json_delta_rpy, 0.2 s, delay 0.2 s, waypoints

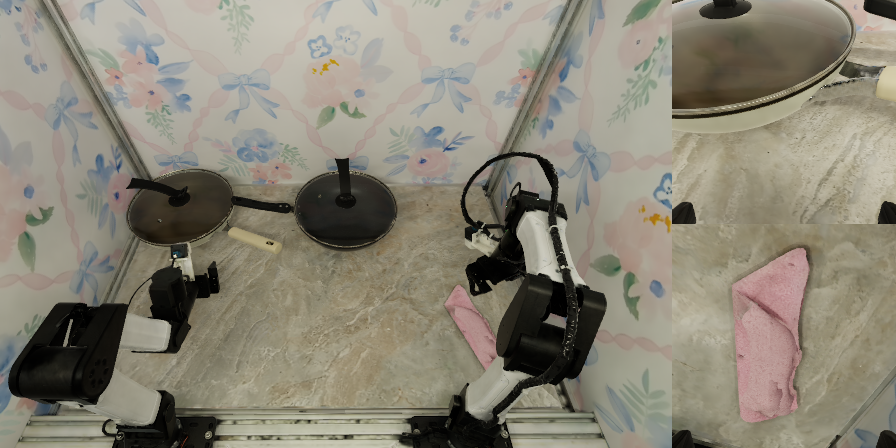R 284 -407 153, -1 0 -100, 41 -91 0, 92. L 369 319 91, 92 12 -37, 10 -99 -6, 93. Camera -136 -44 875, 64 0 -77, 0 -100 0

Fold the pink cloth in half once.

{"done": true}
